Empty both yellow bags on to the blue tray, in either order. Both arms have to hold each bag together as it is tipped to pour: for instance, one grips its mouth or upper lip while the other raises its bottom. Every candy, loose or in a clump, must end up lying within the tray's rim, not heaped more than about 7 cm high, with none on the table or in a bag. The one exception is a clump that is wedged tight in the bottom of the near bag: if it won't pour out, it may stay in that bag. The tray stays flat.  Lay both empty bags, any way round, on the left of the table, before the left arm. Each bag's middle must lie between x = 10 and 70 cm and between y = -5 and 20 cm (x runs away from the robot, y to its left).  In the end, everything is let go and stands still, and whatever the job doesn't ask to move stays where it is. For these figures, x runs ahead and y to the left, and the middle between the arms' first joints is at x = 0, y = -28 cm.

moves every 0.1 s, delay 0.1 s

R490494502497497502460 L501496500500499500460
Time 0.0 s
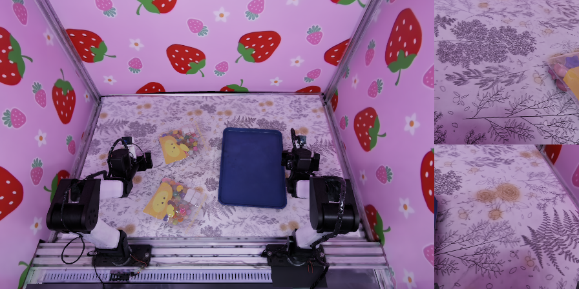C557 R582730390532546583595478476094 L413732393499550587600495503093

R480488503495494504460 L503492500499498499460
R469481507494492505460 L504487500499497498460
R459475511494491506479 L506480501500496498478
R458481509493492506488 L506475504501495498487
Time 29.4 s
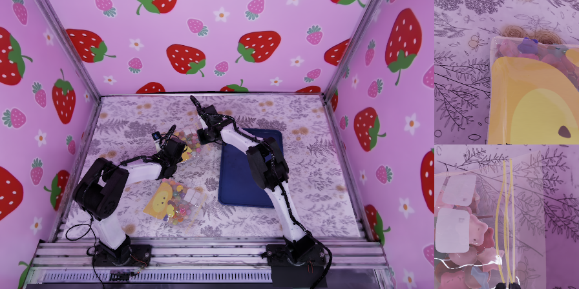C557 R480739416462583542588518544004 L442736395477567571590488541002

R515460517508504503498 L497466509510496500499
R513466517507504502498 L496472509510496500499
R510477514506504501498 L494483506507496501499
R507489511504504500498 L492494503503496501499
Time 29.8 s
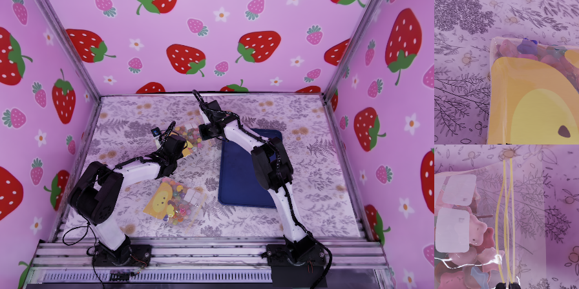C557 R482731418461580545588518544004 L444728397479562575591484539002

R506495510503504500498 L492500502502496502499
R506495510503503500498 L492500502502496502499
R511492499501506500498 L501494501501502501499
R517489488500509501498 L510488500500509501499
R528484480499514502498 L517481500500514502499
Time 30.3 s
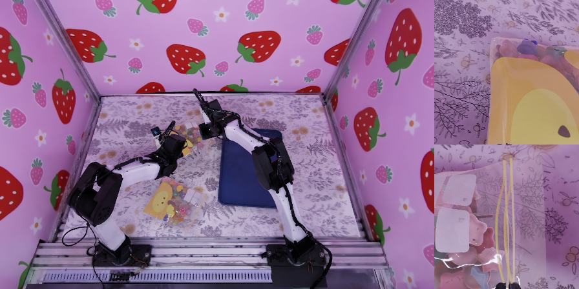C557 R482730418460580545588518544004 L444728397479561576591483539002

R534481477499518503498 L521477502499517503499
R529484481500516503498 L518480504499515503499
R530491480499517504498 L520486504499516504499
R530498478499518504498 L521492503498516505499
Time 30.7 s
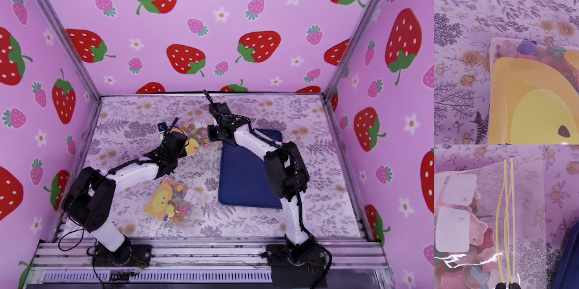C557 R493723410467579551593521529004 L452720396491561579596485522002

R526502480499515504498 L518496502498514504499
R528501481500516504498 L521495504499515505499
R530502480501517504498 L523495506500516507499
R526503483500515504498 L520497505500514506499
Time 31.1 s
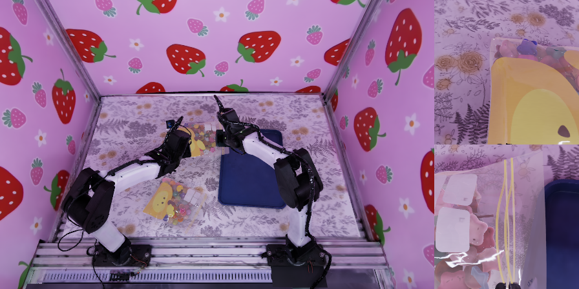C557 R501723404471579554596525515004 L458718396500562579599489509002

R529505482501516504498 L524497506500514509499
R531509481500517505498 L527497507500515512499
R529513483500516504498 L526497507500514517499
R524513488500513502498 L520497508501511520499
